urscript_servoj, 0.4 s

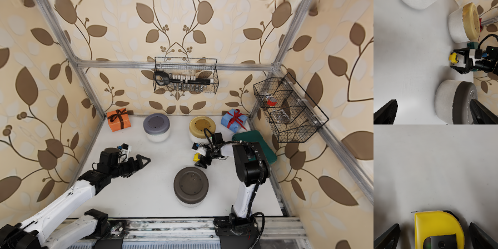R joints 8 109 55 -13 -35 -56, 358 -155 17, 22 61 -76, 95 -33 1, 89. L joints -18 56 30 -14 26 -44, 254 143 148, 50 -63 -59, 1 -68 73, 93. Camera -117 -52 863, 66 -3 -75, -3 -100 2
servoj([0.1426, 1.9072, 0.9533, -0.2345, -0.6029, -0.9768]) # right
rq_move(11) # right
servoj([-0.3178, 0.9829, 0.5224, -0.2483, 0.4526, -0.7721]) # left
rq_move(0) # left

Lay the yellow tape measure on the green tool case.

servoj([0.1418, 1.9086, 0.9537, -0.2296, -0.5937, -0.9730]) # right
rq_move(12) # right
